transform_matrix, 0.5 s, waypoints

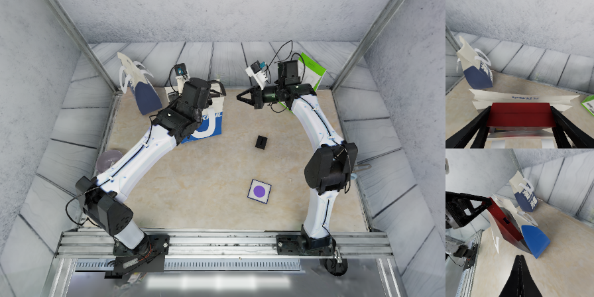R 494 -64 249, 17 92 -35, 81 -33 -48, 0. L 476 112 303, 89 15 -43, 21 -97 11, 82. Camera 0 0 850, 43 0 -90, 0 -100 0
right matrix: 0.555 0.814 0.173 0.494 0.200 -0.333 0.922 -0.064 0.808 -0.476 -0.347 0.249; gripper: 0.000
left matrix: 0.397 0.215 0.892 0.476 0.193 -0.970 0.148 0.112 0.897 0.114 -0.426 0.303; gripper: 0.082

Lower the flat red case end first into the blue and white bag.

right matrix: 0.554 0.814 0.173 0.494 0.201 -0.332 0.922 -0.064 0.808 -0.476 -0.348 0.249
left matrix: 0.435 0.246 0.866 0.478 0.099 -0.969 0.226 0.109 0.895 -0.013 -0.446 0.285; gripper: 0.041
